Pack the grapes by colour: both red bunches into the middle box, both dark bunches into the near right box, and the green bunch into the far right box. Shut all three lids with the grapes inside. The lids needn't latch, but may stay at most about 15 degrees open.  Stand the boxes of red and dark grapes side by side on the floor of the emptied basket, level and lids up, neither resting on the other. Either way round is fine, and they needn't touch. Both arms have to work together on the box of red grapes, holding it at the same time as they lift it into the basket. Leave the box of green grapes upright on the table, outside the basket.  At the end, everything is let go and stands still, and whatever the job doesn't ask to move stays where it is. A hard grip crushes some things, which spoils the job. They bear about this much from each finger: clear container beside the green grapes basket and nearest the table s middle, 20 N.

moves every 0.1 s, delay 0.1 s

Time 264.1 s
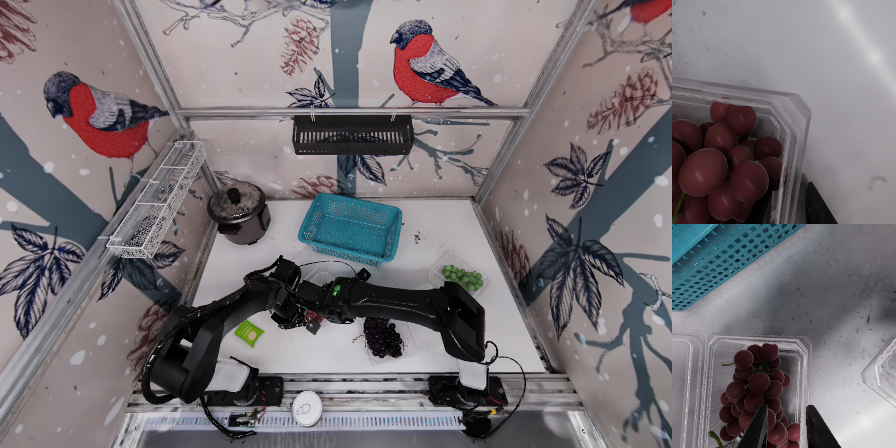C550 R501693341507582557571536439023 L471715332532595502440522423020

R504516494499503496500 L502495500500506498500
R504519496499502495500 L502495500499507498500
R503520496499501495500 L503495500499508498500
R503519496499500495500 L503495500499506498500
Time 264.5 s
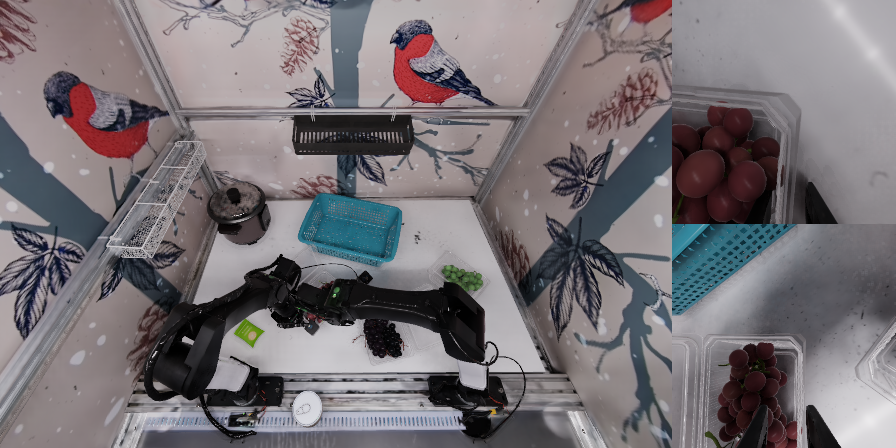C550 R502693340508582557568537437023 L471715332532595500435522427020

R502518496499500495500 L503496499500504498500
R501516497499500496500 L502496499
R500515497499500496500 L502496499
R501515497499500496500 L502496499
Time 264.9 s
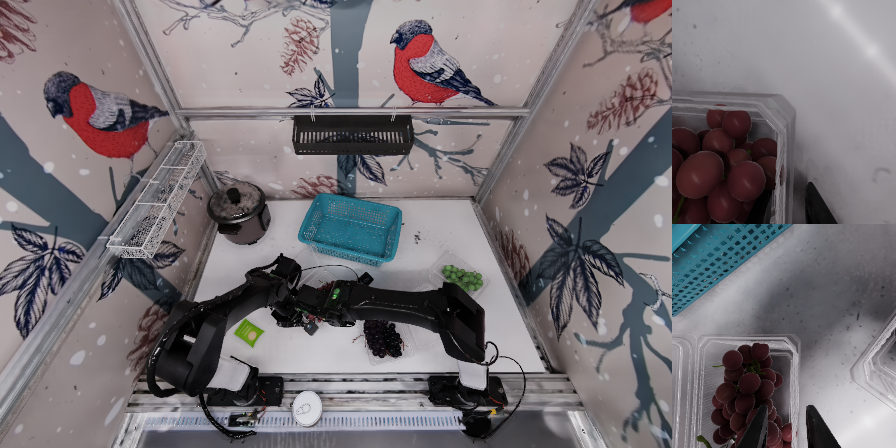C550 R502694340509582556568536436023 L471715332532595499433523430020

R501515497499499495500 L502496499
R501514498499499496500 L501497499
R501510499499500497500 L501498499
R501504499
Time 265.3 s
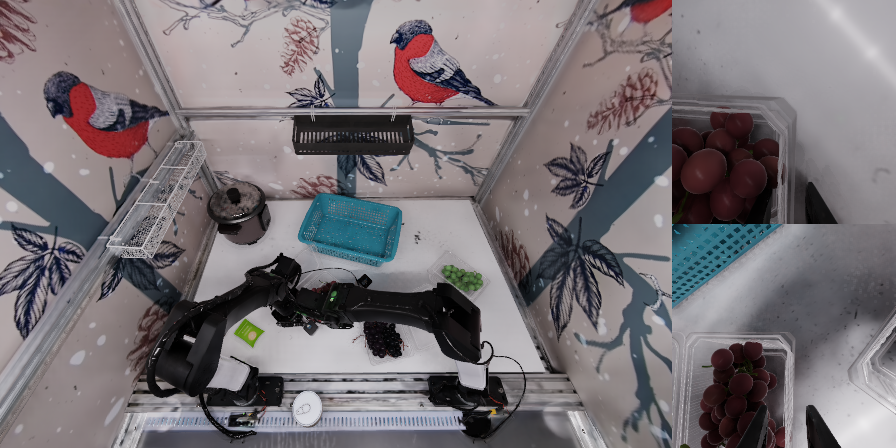C550 R502698339512582556570533436023 L471715332534594499432523430020

hold
hold
R499498500
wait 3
R499498501
hold
